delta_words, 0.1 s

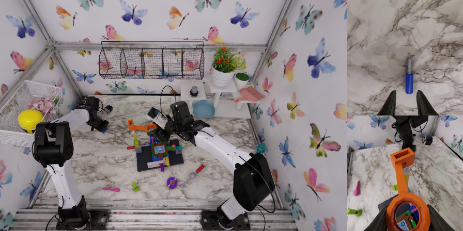R -88 636 442, -82 50 27, 31 -1 95, 50. L -407 825 591, -6 93 36, 87 22 -44, 31. Camera 881, 1 77 63, 100 -1 0

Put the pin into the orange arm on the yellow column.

R close 42 L left 2 down 12 open 1
